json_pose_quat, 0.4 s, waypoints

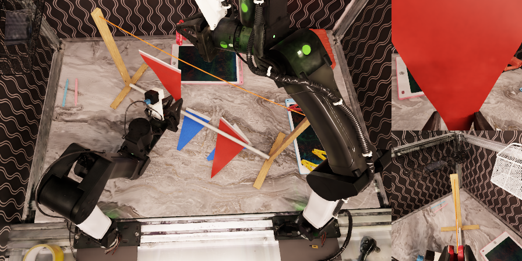R 391 41 445, 52 79 -33, 82 -57 -8, 15. L 385 83 136, 84 -53 -10, -48 -83 29, 34. Camera -7 29 866, 37 -1 -93, -4 -100 -1
{"right": {"position": [0.391, 0.041, 0.445], "rotation": [0.296, -0.733, -0.358, -0.497], "gripper": 0.015}, "left": {"position": [0.385, 0.083, 0.136], "rotation": [0.277, 0.736, -0.098, 0.610], "gripper": 0.034}}

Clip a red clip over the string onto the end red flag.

{"right": {"position": [0.412, 0.086, 0.443], "rotation": [0.303, -0.687, -0.378, -0.541], "gripper": 0.000}, "left": {"position": [0.394, 0.079, 0.168], "rotation": [0.288, 0.698, -0.101, 0.648], "gripper": 0.016}}
